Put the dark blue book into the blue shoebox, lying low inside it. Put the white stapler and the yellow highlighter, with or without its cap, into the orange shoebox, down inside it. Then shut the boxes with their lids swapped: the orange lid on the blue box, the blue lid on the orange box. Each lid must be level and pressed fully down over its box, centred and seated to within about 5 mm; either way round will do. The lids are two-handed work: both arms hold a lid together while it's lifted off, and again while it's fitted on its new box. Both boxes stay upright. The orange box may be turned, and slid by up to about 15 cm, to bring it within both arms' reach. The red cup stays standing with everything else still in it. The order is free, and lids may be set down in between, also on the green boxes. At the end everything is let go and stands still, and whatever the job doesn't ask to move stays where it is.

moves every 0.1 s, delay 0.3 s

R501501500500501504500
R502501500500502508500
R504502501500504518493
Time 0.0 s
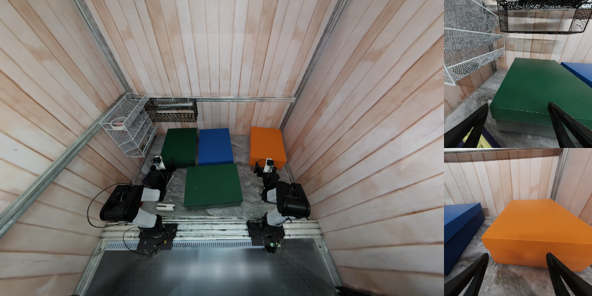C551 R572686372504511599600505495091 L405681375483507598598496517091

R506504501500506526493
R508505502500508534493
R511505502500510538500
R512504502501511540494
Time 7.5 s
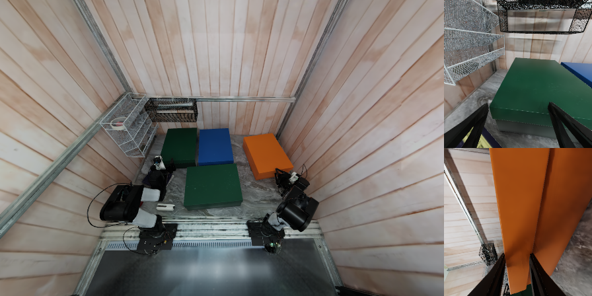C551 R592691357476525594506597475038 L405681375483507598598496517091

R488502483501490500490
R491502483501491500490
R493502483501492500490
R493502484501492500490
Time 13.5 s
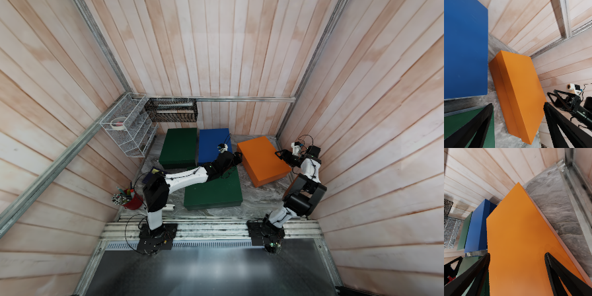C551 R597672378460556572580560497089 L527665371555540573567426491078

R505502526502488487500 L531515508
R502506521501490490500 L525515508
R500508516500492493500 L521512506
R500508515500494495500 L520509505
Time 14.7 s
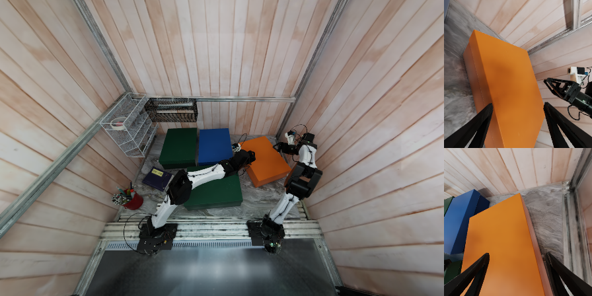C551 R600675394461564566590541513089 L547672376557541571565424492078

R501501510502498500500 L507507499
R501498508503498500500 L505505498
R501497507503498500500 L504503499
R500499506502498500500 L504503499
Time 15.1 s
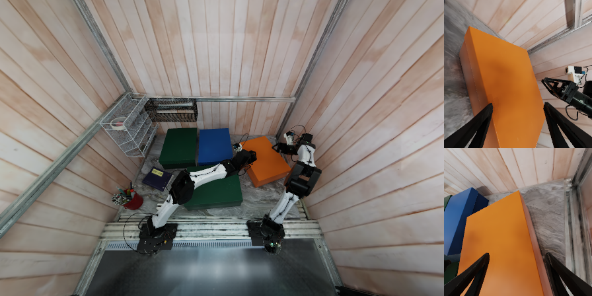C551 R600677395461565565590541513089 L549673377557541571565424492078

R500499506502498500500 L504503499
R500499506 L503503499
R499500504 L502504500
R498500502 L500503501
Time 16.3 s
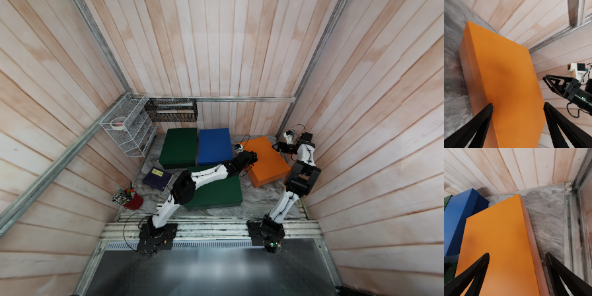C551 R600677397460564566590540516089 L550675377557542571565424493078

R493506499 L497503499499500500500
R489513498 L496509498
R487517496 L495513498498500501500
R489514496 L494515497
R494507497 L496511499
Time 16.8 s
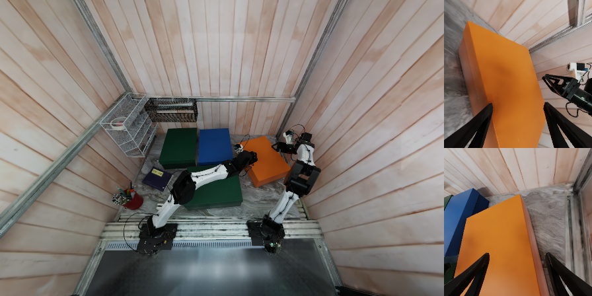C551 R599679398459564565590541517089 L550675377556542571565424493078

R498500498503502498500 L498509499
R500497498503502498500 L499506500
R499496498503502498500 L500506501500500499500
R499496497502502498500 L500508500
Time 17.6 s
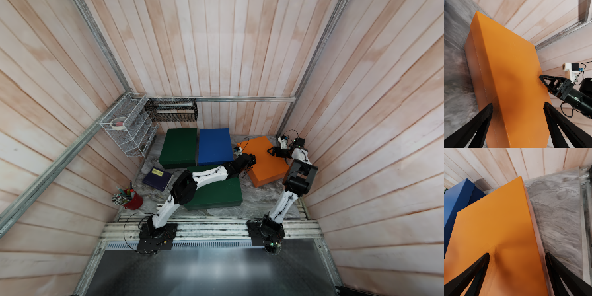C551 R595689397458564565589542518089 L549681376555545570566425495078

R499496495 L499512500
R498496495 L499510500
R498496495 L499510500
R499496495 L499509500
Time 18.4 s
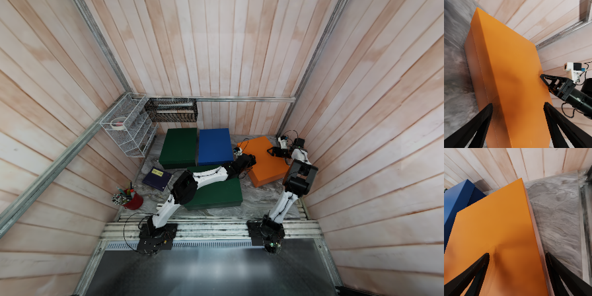C551 R595688397458563566590541518089 L549683376556544570566425495078

R501501499
L500498500
hold
hold
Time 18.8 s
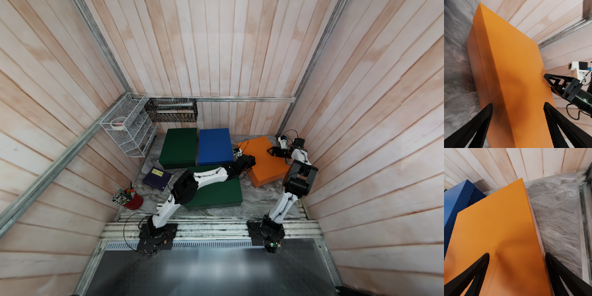C551 R594688397459564565590541516089 L549684376555545570567426495078

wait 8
R498500499 L503499500
R496500498 L505499501
R493500497500499502500 L506498502501501498500
R489499496500498503500 L508498503501501497500
R485500495499497505500 L510494501501502496500
R482501495498496506500 L512491500502503495500
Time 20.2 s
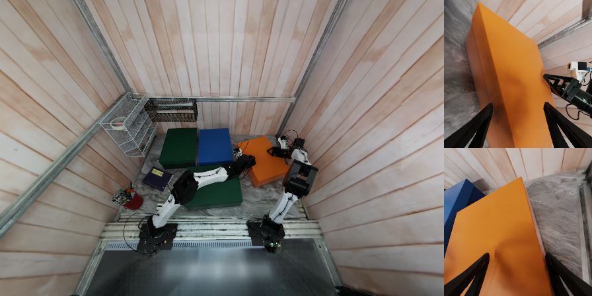C551 R594688396460564565590540516089 L549684376556545570566425495078

R482501495498496506500 L511489500502502495500
R481501495498496507500 L512485500502502494500
R479502494498495508500 L513483499503502493500
R477503494497495508500 L514481498503503493500
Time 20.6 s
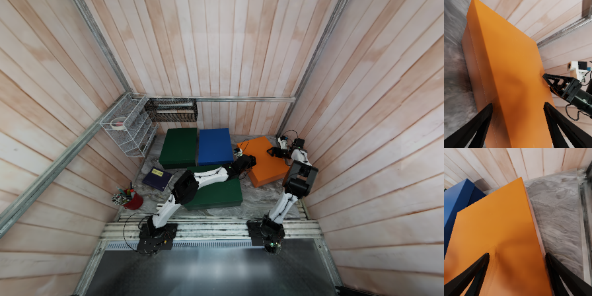C551 R594688396460564565590541516089 L550684376557544569566425494078

R475503493497495509500 L516478497503503492500
R475503493497495509500 L516478497503503492500
R473504492496494510500 L517477496504504491500
R471504492496493511500 L518477495504504491500
R471504492496493511500 L518477495504504491500
R472504492496493510500 L518477495504504491500
R472504492496493511500 L518477496504504491500
R472504492496493511500 L518477496504504491500
R472504492496493510500 L518478496504504491500
R471504491496493511500 L517479495503504491500
R471505491495493511500 L516479495503504491500
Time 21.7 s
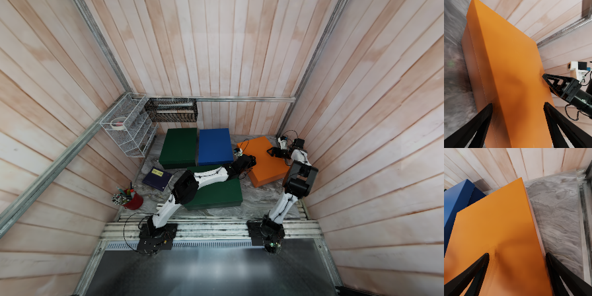C551 R594688396460564566590540516089 L550684376557544569566425494078

R471505491495493511500 L516478495503504491500
R471505491495493511500 L516479495503504491500
R471504491495493511500 L516479495503504491500
R471494491496493511500 L516468494504504491500
R471484491497493510500 L516458494504504490500
R470473491497493510500 L515446494504504490500
R470463490497493510500 L514438493504504490500
R468459487497493511500 L512435490504505491500
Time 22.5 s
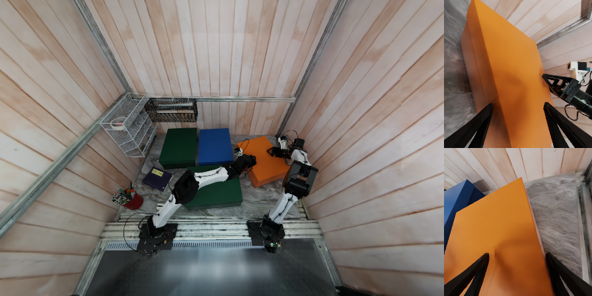C551 R594687396460563566590540516090 L550684376557544570565425494078

R466461484495493511500 L510435487503505491500
R462468477494493512500 L505441480502504493500
R459473473492493513500 L502442475502504493500
R459484472491493513500 L500447475502504493500
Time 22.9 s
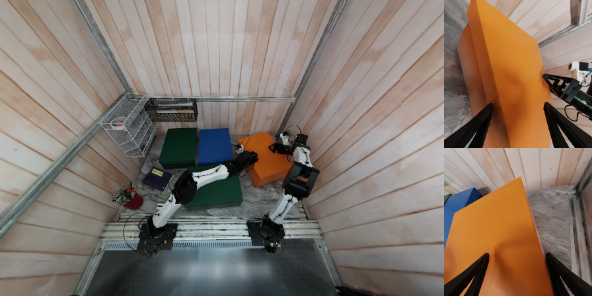C551 R595676397462562569592537517090 L551675377557542570564424494078

R460492475491493514500 L500451478503503492500
R461499478490492514500 L501459482503503491500
R463504481490492514500 L503466486503503492500
R464506484491492514500 L505468489503503492500
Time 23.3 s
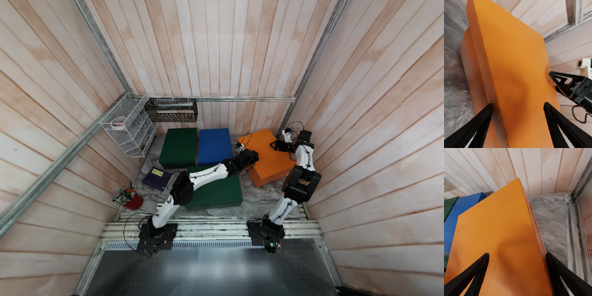C551 R593666393463561570592535517090 L550668373557544569566425494078

R465504486492493513500 L506467491503503491500
R465504486492492513500 L506467491503503491500
R466504486492492513500 L506467491503503491500
R465504486492493513500 L506467491503503491500
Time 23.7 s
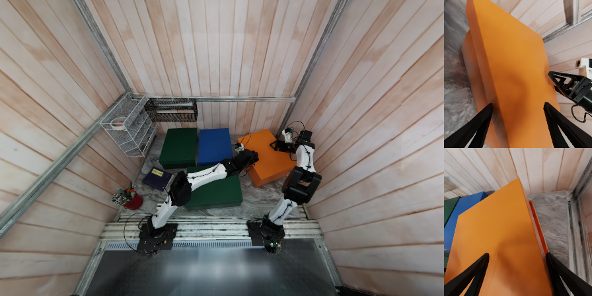C551 R593666392463562569592536517090 L549668372557545569566425495078

R466504486492493513500 L506467491504503491500
R466504486492492513500 L506466491504503491500
R460506482492493513500 L501464488504503491500
R454507478492494513500 L496461485504503491500
R444505470493495512500 L484457480504503491500
R437499466495495512500 L477450476505503490500
R442496471496495511500 L482447479506503489500
R444496471497495511500 L484447479506502488500
R444502468495496512500 L483453478505501489500
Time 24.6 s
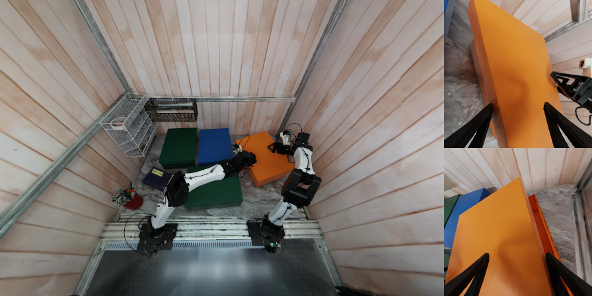C551 R586668387463564568592538515090 L542670367554550567570428497078

R443508466493495512500 L482462477503501491500
R442506464493495512500 L481463474503501493500
R440504463494495512500 L480465473502500494500
R442506464494494512500 L482471472501500495500
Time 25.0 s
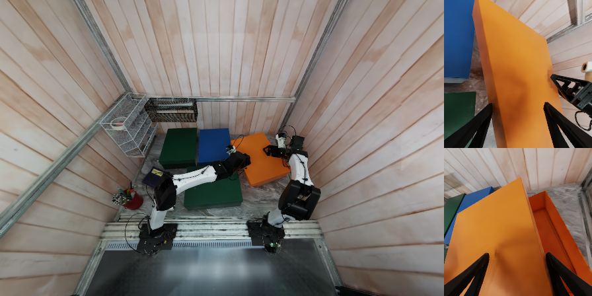C551 R577666379466562570592536513090 L533666362552551568571430498078

R442505463494494512500 L482474471500499495500
R441504463495494512500 L482478470500499495500
R443505464495493512500 L484481471499499495500
R443503464495493512500 L484482470499499495500
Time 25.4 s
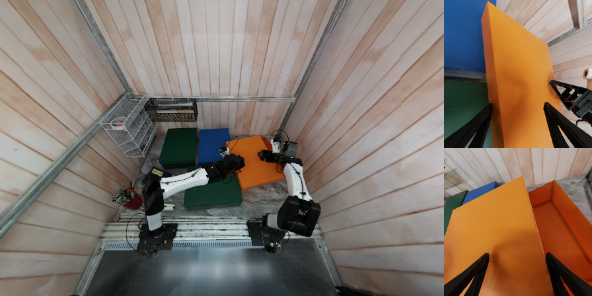C551 R567666371469562572593536510090 L523662357547554570574433501078

R442501464496493512500 L484483470498499495500
R445502467496493512500 L486486472498500495500
R445502466496493512500 L485487471498500495500
R445502465496494512500 L485488470498499494500
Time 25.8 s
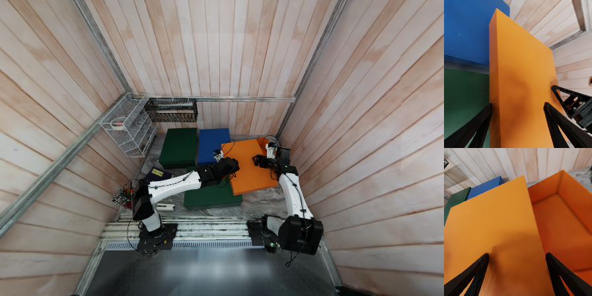C551 R558666363470562572593536507090 L514662351541557571578438505078

R447503467495493511500 L487490472497499494500
R447503466495494511500 L486491471497499495500
R446503466496494511500 L485493472497499495500
R448503468496494511500 L487496473497499494500
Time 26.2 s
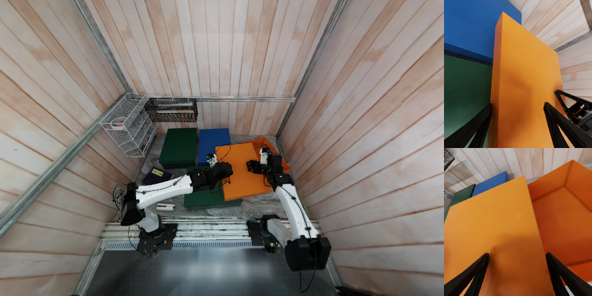C551 R548666354472562573593536505090 L503661344533561572582443510078

R448500469497495512500 L487497473497498494500
R447497471498496512500 L486497474498497494500
R449497474499496513500 L488497476498497494500
R447496475498497513500 L487497476498497493500
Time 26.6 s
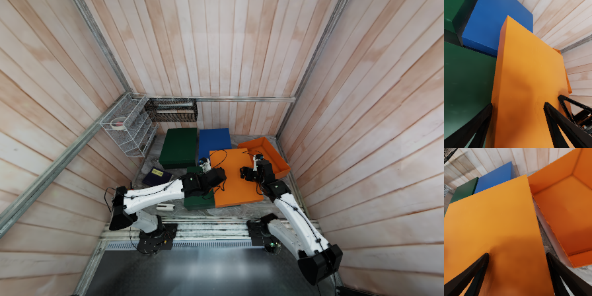C551 R537668343473563572593536503090 L492662336526565571585450515078

R445494475498499514500 L486497478499496493500
R445493477499499513500 L486498479499495493500
R443492478499500514500 L486499479499495492500
R445490481499501514500 L488500481500495491500
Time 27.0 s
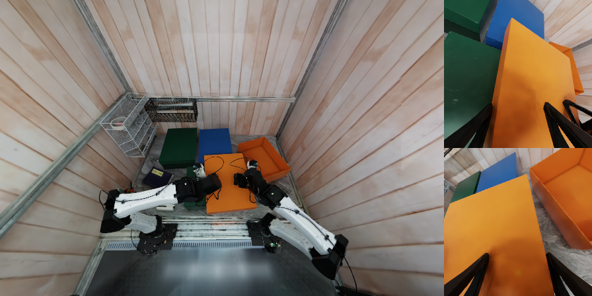C551 R528670336474564572593536502090 L484665330519569570588456519078

R447488482499501514500 L491499483501496490500
R456486490500501515500 L500494489502497488500
R460486492500501516500 L504494492502498487500
R462487493500501515500 L507496493503499486500
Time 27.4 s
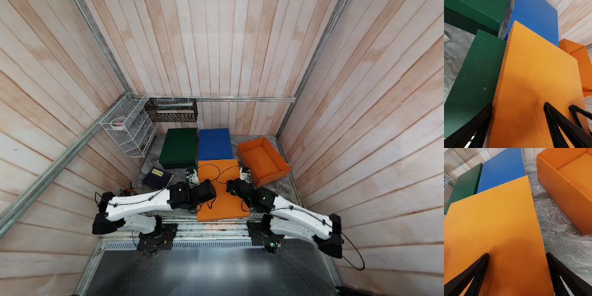C551 R517673327476566571594535499090 L473669322511572568590464524078

R460486492501500515500 L505497493503499486500
R461485493501500515500 L506497494503499487500
R463483495501501516500 L508495497503499487500
R464482497501500516500 L509494498503498487500
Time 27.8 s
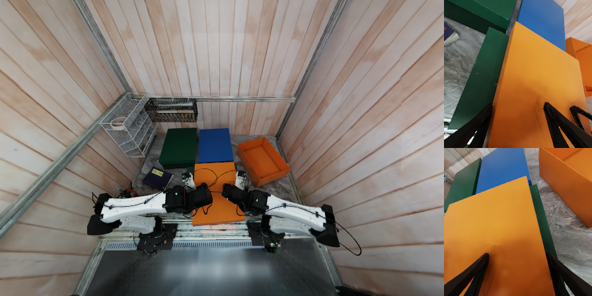C551 R514675323478567571594534497090 L469671319511573568590464524078

R464482497501500516500 L509494498503498487500
R464482497501500517500 L509495498503499487500
R462482496501500517500 L508496498503499488500
R463481497501500517500 L509495499503499488500
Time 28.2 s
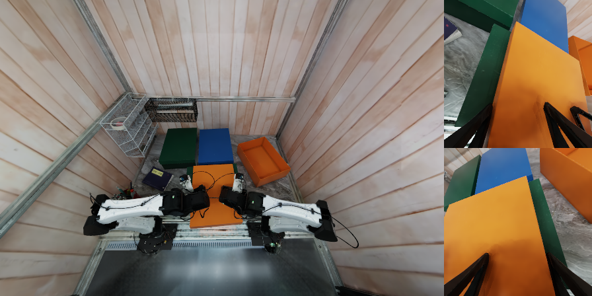C551 R512676321479567571594534496090 L467672317511573568590463524078

R465480499501500517500 L511493500503499488500
R466479500501500517500 L512492501504499488500
R467479501502499517500 L513492502504499489500
R466478501502499517500 L513492502503498489500
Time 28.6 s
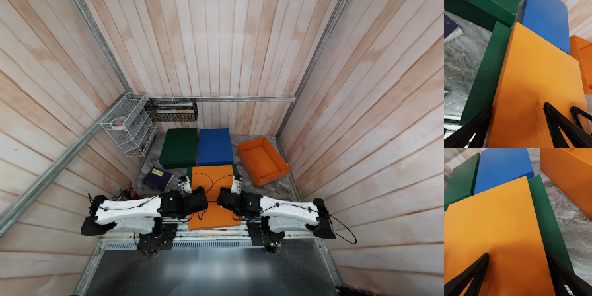C551 R510677320480568571594533495090 L466673316512573568590463524078

R467478501502499517500 L513492503503498489500
R467479501502499517500 L513491503503499489500
R467479501502499517500 L513492503503499489500
R466479501502499517500 L513492503503499489500
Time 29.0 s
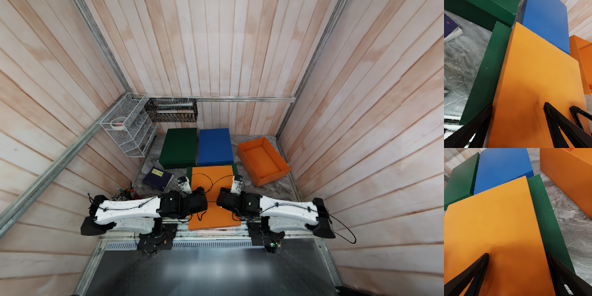C551 R510677320480568571594533495090 L466673316513572568589462524078

R464479502502499518500 L512492504503499489500
R461479503502499518500 L511493505503499488500
R460485503501498518500 L510496506503499488500
R458491504501498518500 L509499506502499488500
R459496503500498518500 L509501506501500489500
R461501503500498517500 L509504505501500489500
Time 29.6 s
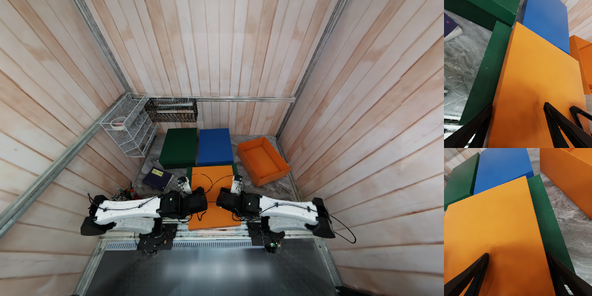C551 R510677320480567571594533495090 L466674316513572568589462524078

R466500504501499515500 L508503504501500491500
R471499505501499513500 L506502504502500493500
R478496504501500511500 L504500505502499496500
R484494504502500510500 L502501505502499500500
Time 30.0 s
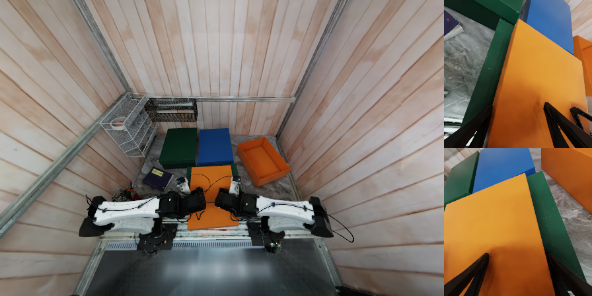C551 R509680321480567572594533495090 L464677316513573567589461525078

R490493503502501508500 L500500503502499502500
R496493503502501506500 L498501502503499504500
R500493502502501505500 L495498501503499503500
R504494502502501505500 L493495500503499502500
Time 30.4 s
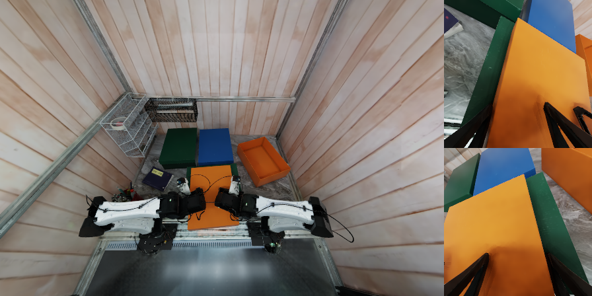C551 R509680321480566573594534495090 L464679317512573567589463525078

R507496503501501504500 L488495500502498502500
R508499504 L483494501502498502500
R506495504 L480492501502498503500
R505493504 L478489501502498504500
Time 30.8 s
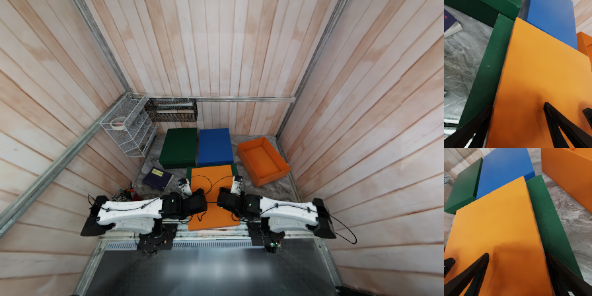C551 R510678320476564573592539496090 L465679316513573567589462524078

R504484503501501497500 L478485501502498506500
R503473503501501497500 L478480501502498508500
R502470504502501497500 L477481501502498509500
R503477504502501497500 L476486501502498509500
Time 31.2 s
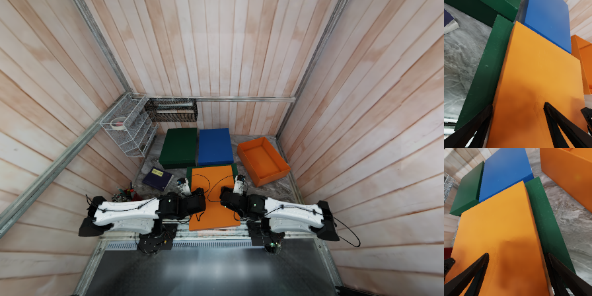C551 R512676320475564573591541495090 L465676316516572568588458524078

R504491503501501495500 L468496502499495509494
R504498503501501494500 L461502503496492509494
R502499503501501495500 L449504505491487506492
R501499504501501496500 L438506507488482504495
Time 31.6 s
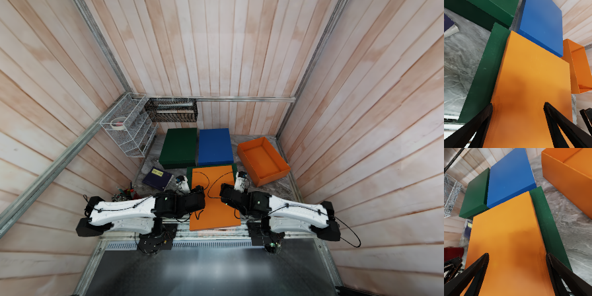C551 R512667321474563573590543495090 L465670316517572568587457524075

R500498504502501497500 L433507506485480502493
R499498504502501497500 L432510502483481503495
R499498504 L433515499481482503492
R500498504 L435517496479483504495
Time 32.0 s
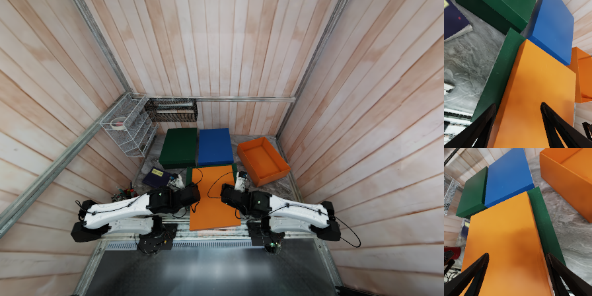C551 R513667320475564573591541495090 L457670319512576563581456538067

R502498503 L439519492478485503495
R502497503 L444520487477487503500
R502498502 L457522479478487502500
R501499501 L468524472478487501500
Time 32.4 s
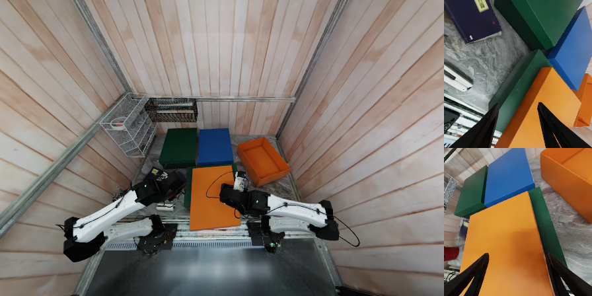C551 R512668321476564573592539495090 L441671324504585553565457563058

L476526468477486500500
L477528466476482500500
L476530464476479500500
L477531462475478500500
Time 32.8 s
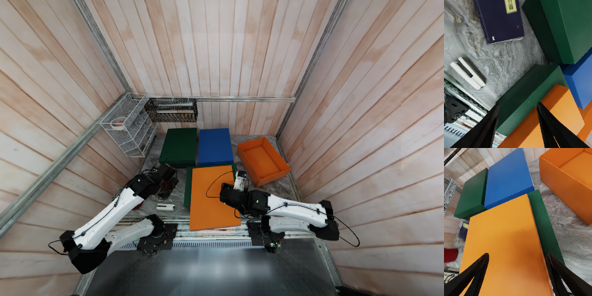C551 R512667321477563574592539495090 L431674324502592539550465579056

L477530461475477500500
L477528460475477500500
L477530459476478500500
L477531458477480500500
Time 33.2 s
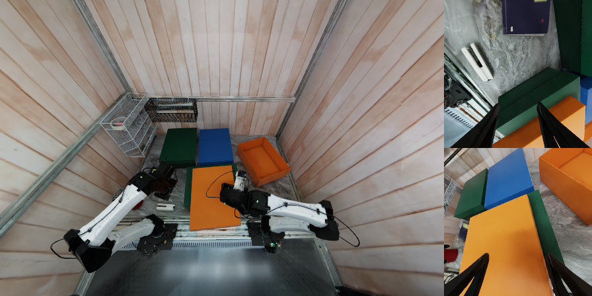C551 R512667321477563574592539495090 L429681321502597524532477592056

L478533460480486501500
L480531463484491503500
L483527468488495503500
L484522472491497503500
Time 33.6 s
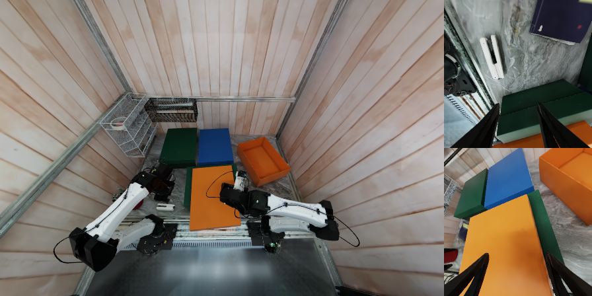C551 R512667321477563574592539495090 L425689316504599509513490599056

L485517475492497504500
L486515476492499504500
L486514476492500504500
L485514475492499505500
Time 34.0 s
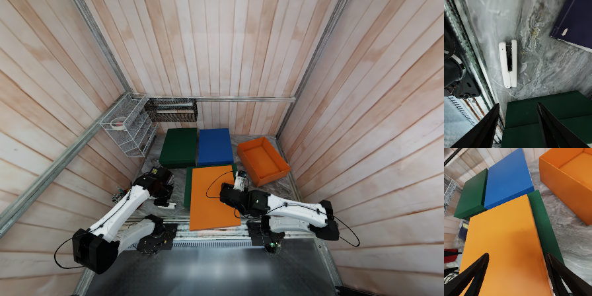C551 R512667321477563574592539495090 L423695313505600506508494599056

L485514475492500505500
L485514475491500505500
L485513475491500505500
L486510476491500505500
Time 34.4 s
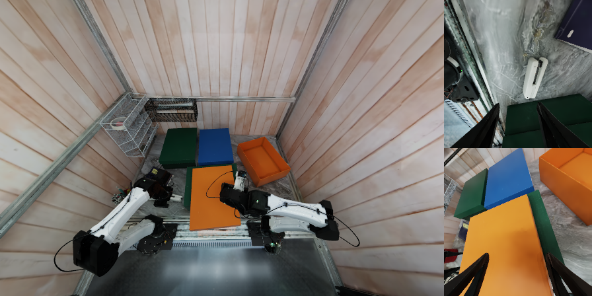C551 R512667321477563574592539495090 L422698312505600507508493599056

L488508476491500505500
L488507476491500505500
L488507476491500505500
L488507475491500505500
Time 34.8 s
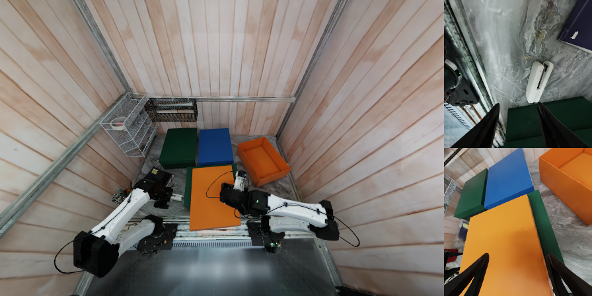C551 R512667321477563574592539495090 L422700312505600507508493599056

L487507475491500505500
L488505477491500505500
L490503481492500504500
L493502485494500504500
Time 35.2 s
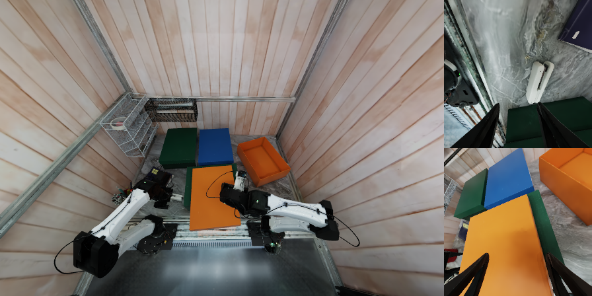C551 R512667321477563574592539495090 L422700311505600506508493599056

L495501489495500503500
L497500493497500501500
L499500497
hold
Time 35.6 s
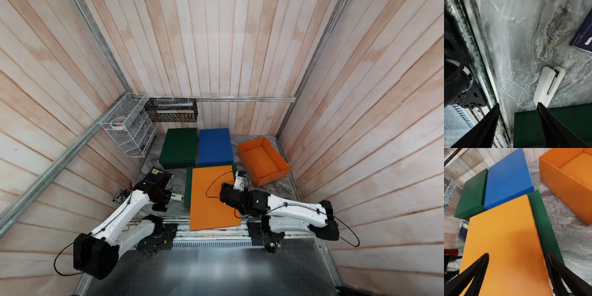C551 R512667321477563574592539495090 L419701307502600501508499600056

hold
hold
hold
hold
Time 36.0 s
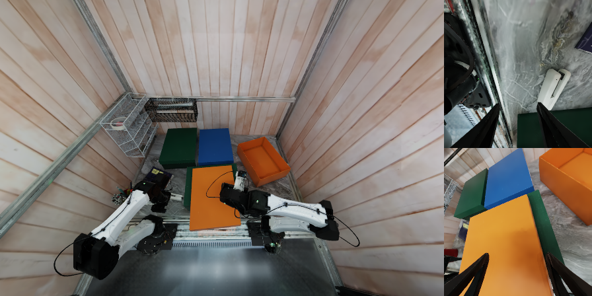C551 R512667321477563574592539495090 L419701306501600499508501600056

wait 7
L500500507
L499500513501502500500
L498499528501506500500
L498498541501509500500
L499496537503508500500
L499499539505509499500
L499502539505510499500
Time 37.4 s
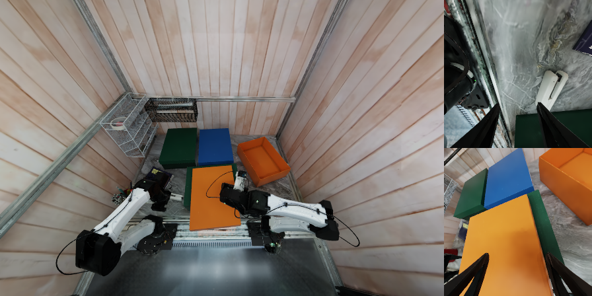C551 R512667321477563574592539495090 L418702309501600497510503600056

L498512536504508500500
L500521531504507500500
L500526519505505500500
L500528512504503500500
